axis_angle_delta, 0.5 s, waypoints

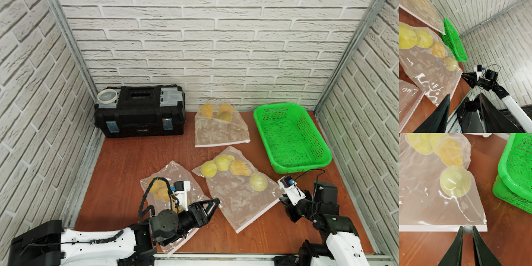R 213 -262 88, 62 32 -72, 55 -83 11, 16. L 156 11 184, 58 -80 -13, -28 -35 89, 50. Camera -126 51 887, 63 0 -77, 1 -100 0

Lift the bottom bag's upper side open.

right position: 0.0 0.0 -3.7; rotation: 0.29 -0.66 0.70 2.3; gripper: 0.0
left position: -0.7 -2.5 0.6; rotation: 0.77 -0.64 -0.06 27.2; gripper: 3.3
